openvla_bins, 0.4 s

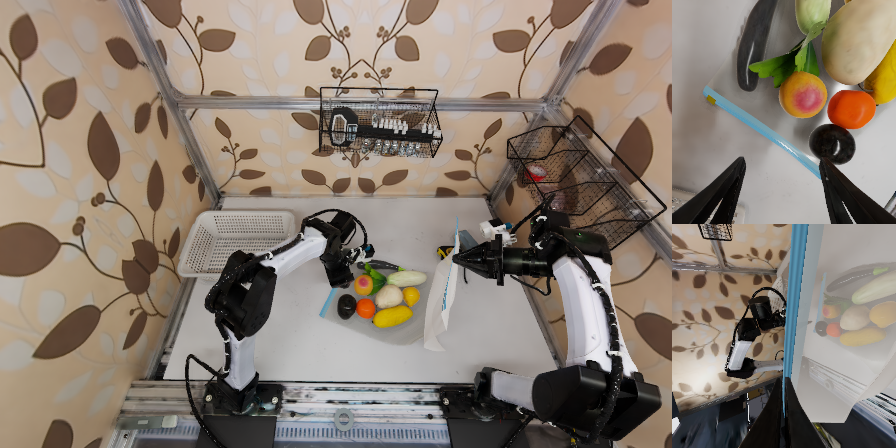R 278 79 664, -86 2 52, 38 70 61, 3. L 16 153 896, 23 55 80, 28 75 -60, 75. Camera 889, 0 -63 -78

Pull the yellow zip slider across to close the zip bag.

128 128 128 128 128 128 0 124 102 150 133 130 96 173
